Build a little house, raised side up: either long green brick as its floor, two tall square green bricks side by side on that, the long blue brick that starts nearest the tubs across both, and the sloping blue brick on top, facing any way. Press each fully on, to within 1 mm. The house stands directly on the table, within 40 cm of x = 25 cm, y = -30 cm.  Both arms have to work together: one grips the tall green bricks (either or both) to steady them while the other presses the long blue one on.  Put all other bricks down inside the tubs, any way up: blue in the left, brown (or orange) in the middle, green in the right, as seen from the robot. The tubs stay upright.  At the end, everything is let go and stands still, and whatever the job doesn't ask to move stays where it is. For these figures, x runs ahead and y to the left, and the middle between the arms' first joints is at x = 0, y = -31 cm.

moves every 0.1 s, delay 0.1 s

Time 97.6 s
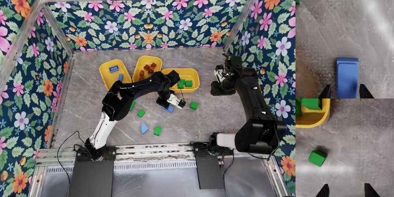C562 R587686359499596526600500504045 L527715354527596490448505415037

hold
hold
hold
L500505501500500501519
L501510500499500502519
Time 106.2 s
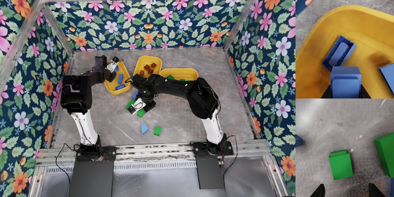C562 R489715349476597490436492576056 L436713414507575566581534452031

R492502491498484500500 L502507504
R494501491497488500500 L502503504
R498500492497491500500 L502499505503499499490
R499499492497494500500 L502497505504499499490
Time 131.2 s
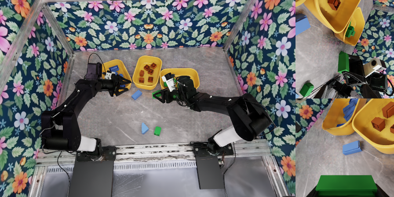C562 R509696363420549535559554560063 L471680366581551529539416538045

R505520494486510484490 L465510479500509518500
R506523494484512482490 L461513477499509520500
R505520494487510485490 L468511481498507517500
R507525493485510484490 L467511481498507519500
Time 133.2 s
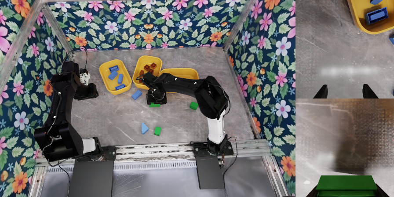C562 R507718358489599505599511507063 L424685354512595528598484509045

R515516488493502489490 L487506488497504512500
R514517489493502490490 L487506489498504513500
R513515489494502490490 L490506489497504511500
R513512489495502491490 L493505490496503508500
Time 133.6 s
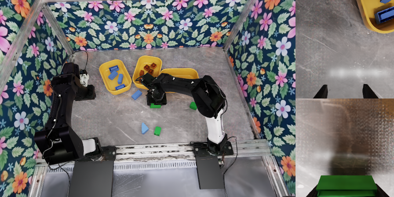C562 R508720358492600502600508506063 L421685353503595530600495507045

R513509490496502492490 L495504492496502505500
R512508490496501492490 L497505492496501503500
R513508490496501492490 L498505491496501502500
R513508489496501492490 L499505491495501502500
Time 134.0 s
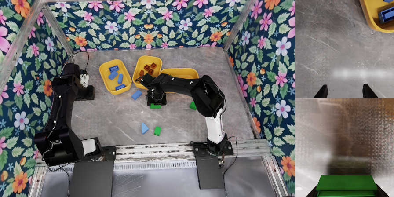C562 R508721358493600502600507505063 L420685353500595530600498506045

R511507491496501493490 L500504491496501502500
R509505493497501495490 L500503493496501501500
R506503495498501497490 L500503494497500500500
R503500498 L500502496
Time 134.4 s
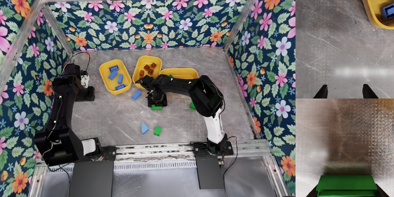C562 R510723356499600499600501504063 L420686351499596528600500504045

L500501498
hold
hold
hold
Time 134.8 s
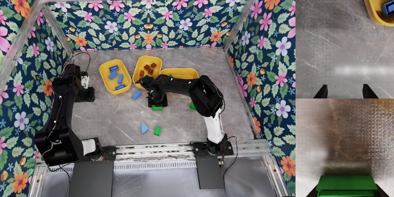C562 R511723355499600499600501504063 L420686350499596527600500504045

hold
R500500500500500500520 L512504496498501500508
R500500500500500500520 L523508491496503500508
R500494500501500501518 L534511485494503500505
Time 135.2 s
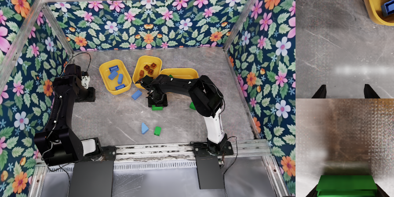C562 R511723355499600499600501504073 L422687350499597526600500503051

R500488500502500502500 L537511482494501499500
R500485500503500503500 L533509483496499500500
R500475500503498503500 L532510483496497500500
R500465500503495503500 L533511484496497500500
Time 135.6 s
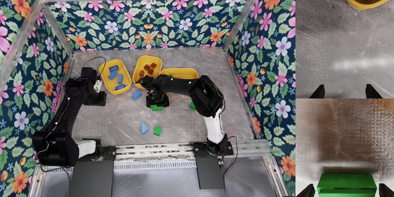C562 R511722355499600499600501504082 L434691345501598520600500495053

R500462500502494502500 L531510485496497500500
R506460501502490502500 L532511484495497500500
R513460501501488501500 L533511484495496500500
R518464499500488499500 L529512485494496500500
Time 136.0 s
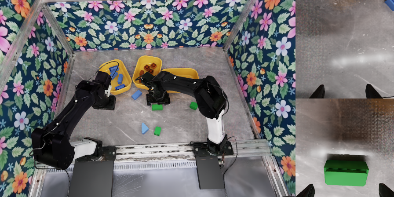C562 R511714355498600500600502509082 L446694341502599516600499492053

R525472500500487499500 L530513485494496501500
R531481502500486499500 L532514485494496501500
R530487501500487499500 L529512487495497501500
R534494499499486497500 L529512488495497501500
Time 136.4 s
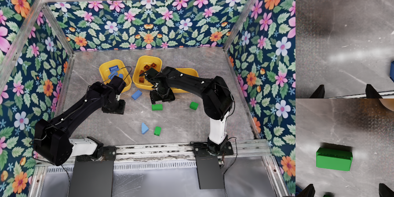C562 R518708355500600499598501520082 L457697336502599510599499489053

R535498498498484497500 L532512488494497500500
R530498498499486498500 L528509490495498500500
R532498499499485498500 L532508491495498499500
R532498499500484498500 L537505491496498498500
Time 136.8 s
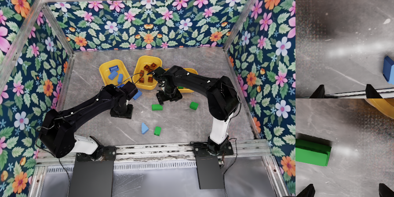C562 R526708355503600496596498529082 L465701331500600504599501487053

R525498499500487498500 L532503493497499498500
R527499501500486498500 L533504491495499498500
R529500501500484498500 L535505489494499498500
R534501500499482498500 L540507486493500498500
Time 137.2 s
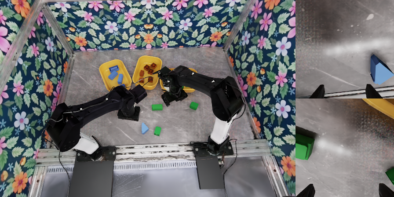C562 R535709355507600495591496542082 L475704329500600501599500485053

R536501501499481497500 L541509484492501498500
R533500502499480497500 L539508485492500498500
R531501501499479497500 L538507486492500498500
R530501501499479497500 L537506485491501499500
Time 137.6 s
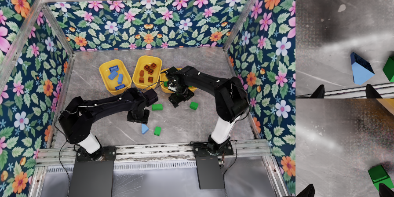C562 R546711355512599493583494555082 L487707325500600494598499482053

R530501501499479497500 L535506485491501499500
R529500501499479497500 L533506485491501499500
R528501501499479497500 L529506484490501500500
R526500501499479497500 L527505484490502500500
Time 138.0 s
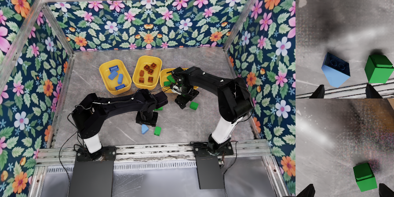C562 R555712355517598493572493569082 L497710322501599488598497478053

R523500501499480497500 L524505485490502501500
R517499501500485498500 L516503487492501501500
R515499500500486498500 L512502487492501502500
R514499500499487498500 L510502488492501502500
